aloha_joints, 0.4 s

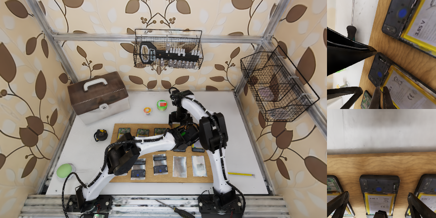R joints 22 132 114 -76 -1 26, 394 -134 58, -8 0 -100, -6 -100 0, 88. L joints -61 134 106 -33 -35 22, 344 -135 59, 68 -7 -73, -72 -29 -63, 2. Camera -123 -33 894, 61 0 -79, 0 -100 1
[-1.071, 2.345, 1.844, -0.578, -0.604, 0.380, 0.03, 0.389, 2.305, 1.985, -1.322, -0.026, 0.455, 0.97]

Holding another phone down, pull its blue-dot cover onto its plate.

[-1.073, 2.370, 1.795, -0.490, -0.608, 0.382, 0.02, 0.397, 2.276, 1.844, -1.199, -0.026, 0.474, 0.97]
